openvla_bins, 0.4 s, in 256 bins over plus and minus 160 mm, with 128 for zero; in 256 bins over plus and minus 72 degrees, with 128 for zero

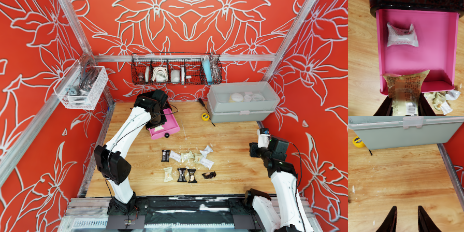R 433 157 795, 8 -18 98, 100 7 -7, 31. L -92 43 798, 0 34 94, 93 -34 13, 30. Camera 874, -1 -64 -77

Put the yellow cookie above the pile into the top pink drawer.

128 128 128 128 128 128 83 121 151 162 117 123 129 79
